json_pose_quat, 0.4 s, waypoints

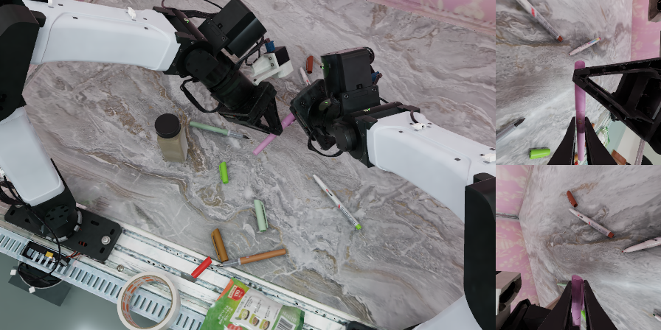R 331 -14 85, 45 50 -74, -26 -72 -64, 16. L 275 18 87, 1 -68 -73, -24 -71 66, 10. Camera -84 -78 703, 40 16 -90, 38 -93 0
{"right": {"position": [0.331, -0.014, 0.085], "rotation": [0.313, -0.911, 0.203, -0.176], "gripper": 0.016}, "left": {"position": [0.275, 0.018, 0.087], "rotation": [0.361, 0.924, -0.111, 0.052], "gripper": 0.010}}

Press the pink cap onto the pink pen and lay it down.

{"right": {"position": [0.331, -0.015, 0.085], "rotation": [0.312, -0.911, 0.203, -0.177], "gripper": 0.000}, "left": {"position": [0.277, 0.019, 0.089], "rotation": [0.361, 0.924, -0.114, 0.048], "gripper": 0.036}}
